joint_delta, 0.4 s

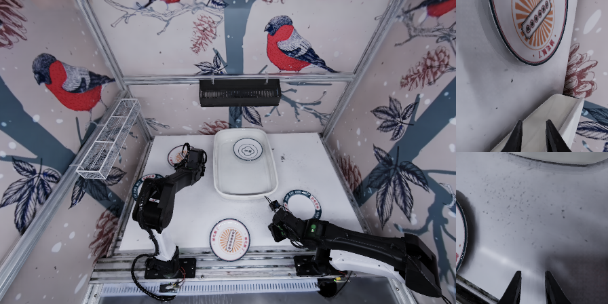R joints 60 54 23 -29 13 34, 143 -126 50, 42 32 -85, 40 -91 -14, 26. L joints -13 104 60 2 -10 -100, 472 216 86, 75 1 -66, 66 -1 75, 25. Camera -128 69 889, 64 -1 -77, -2 -100 -1

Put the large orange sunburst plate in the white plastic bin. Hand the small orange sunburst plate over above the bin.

R371523429734110610501 L583514376684446463501
